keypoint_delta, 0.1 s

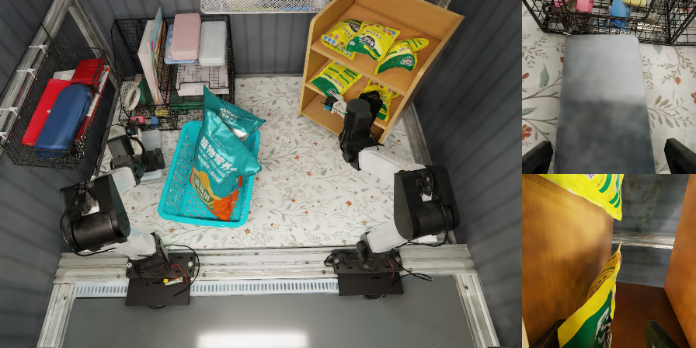R 321 726 619, 51 19 84, 9 -98 18, 61. L -405 885 532, -10 72 69, 99 -1 16, 89. Camera 936, -2 89 46, 100 2 0

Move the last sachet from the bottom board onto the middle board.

R503500502499506499501498501 L500500500505500501496500499
